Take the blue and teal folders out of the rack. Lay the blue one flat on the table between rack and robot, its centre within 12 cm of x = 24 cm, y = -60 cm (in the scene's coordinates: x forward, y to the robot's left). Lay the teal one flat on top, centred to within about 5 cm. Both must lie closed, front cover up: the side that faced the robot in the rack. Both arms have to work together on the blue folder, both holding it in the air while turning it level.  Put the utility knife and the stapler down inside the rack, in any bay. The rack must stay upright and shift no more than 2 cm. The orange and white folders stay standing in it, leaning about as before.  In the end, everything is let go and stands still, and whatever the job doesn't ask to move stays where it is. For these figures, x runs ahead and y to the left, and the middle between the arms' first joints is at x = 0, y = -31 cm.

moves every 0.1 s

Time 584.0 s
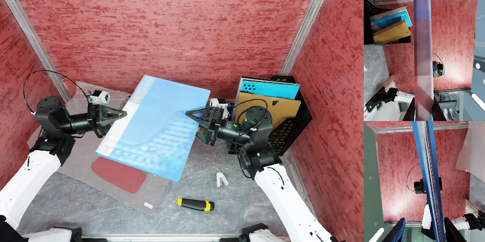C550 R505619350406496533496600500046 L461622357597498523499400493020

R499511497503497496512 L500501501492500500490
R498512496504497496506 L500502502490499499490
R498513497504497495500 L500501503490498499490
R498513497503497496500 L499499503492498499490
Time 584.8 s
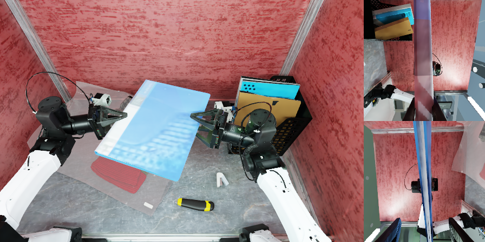C550 R510622349406498535499600502057 L461624357597500523499400502020

R523519481505504492500 L475491509502491500490
R507534481506501487500 L466490510502488500490
R499545486505500484500 L465490509503488500490
R496544492504501484500 L475491504503492500490
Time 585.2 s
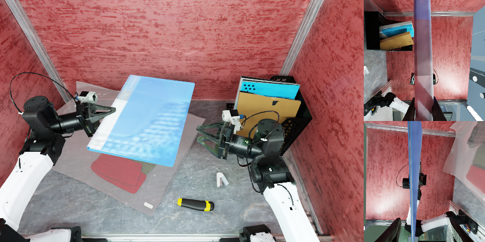C550 R514630343407505537510599510057 L451622362594500535499400502020

R494546492505500481500 L474492504502492501490
R493546491508500478500 L470491505502491501490
R496535494507500483500 L477493503502493501490
R497537494507499481500 L475493503503493501490
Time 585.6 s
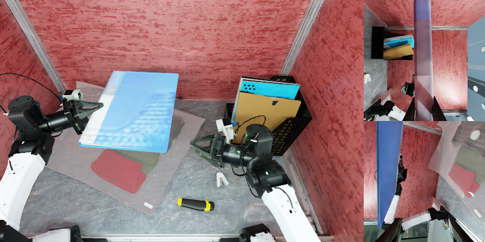C550 R511641340409519536526595516057 L442620365589500546498400503020

R498539494508498479500 L473493503503492501490
R495543491508495476500 L466491506503489501490
R495544491509493474500 L462489507503488501490
R497544493509492474500 L477491503503493501490
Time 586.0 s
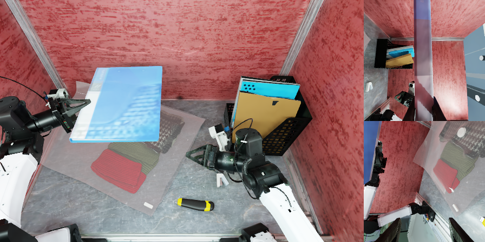C550 R509652336412536531544586527057 L431619368582500557498400502020

R498541493510491474500 L490494500503497501490
R498537493510490475500 L499497498
R498534493510489475500 L500498497
R498529493511487476500 L501498497
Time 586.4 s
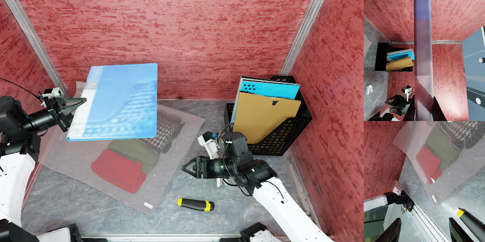C550 R507666333420555524559571539057 L429618368581499558498400502020

R499527495511487477500 L501498497
R499526495511486477500 L501498497
R499526495511485478500 L501498497
R499524495511484478500 L501498498
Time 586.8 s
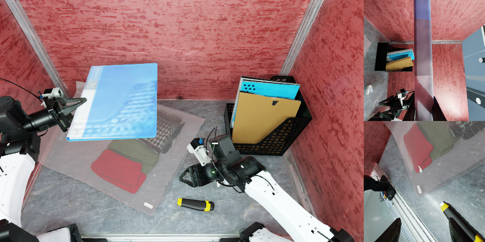C550 R506675330430569516565553555057 L429618368581499558498400501020

R500524496510483479500
R500522496510483480500
R500522496509482480500
R499522495509482480500
